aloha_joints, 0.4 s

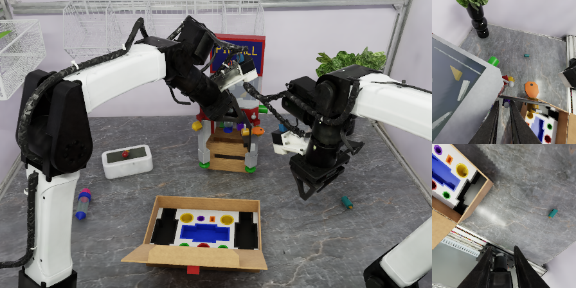R joints 32 73 68 -79 0 -4, 187 -190 165, 7 5 -100, 57 -82 0, 36. L joints -37 109 107 -48 23 27, 361 -52 239, 22 -67 -71, -95 -30 -1, 15. Camera -357 22 678, 81 -3 -58, -4 -100 0
[-0.646, 1.905, 1.871, -0.837, 0.408, 0.467, 0.17, 0.557, 1.282, 1.185, -1.382, -0.001, -0.063, 0.39]

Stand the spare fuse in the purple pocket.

[-0.646, 1.905, 1.868, -0.836, 0.409, 0.468, 0.00, 0.557, 1.282, 1.185, -1.382, -0.001, -0.063, 0.40]
